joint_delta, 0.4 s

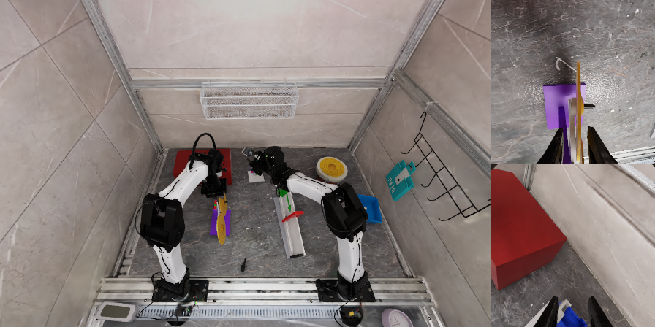R joints 33 119 86 13 -4 -32, 513 35 189, 75 56 -35, 66 -58 48, 32. L joints -16 106 90 -71 8 -18, 336 178 130, 0 -16 -99, 2 -99 16, 24. Camera -116 60 901, 64 0 -77, 0 -100 0

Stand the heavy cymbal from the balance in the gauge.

R500500500500500500501 L497498493506500499476
